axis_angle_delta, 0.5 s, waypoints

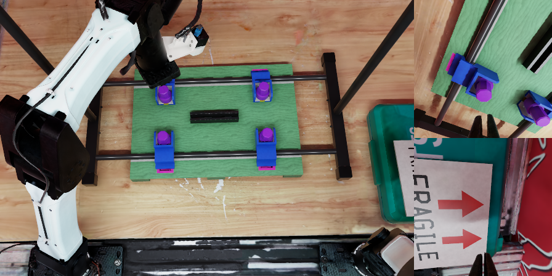R 149 -487 126, 10 -15 -98, 4 -99 16, 4. L 368 120 131, 2 -3 -100, -87 -49 -1, 3. Camera -7 3 846, 32 3 -95, -1 -100 -3

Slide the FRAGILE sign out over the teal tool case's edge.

right position: 1.0 -3.2 -3.7; rotation: 0.19 -0.94 -0.27 6.9; gripper: 0.3
left position: 0.0 0.0 0.0; gripper: 0.3
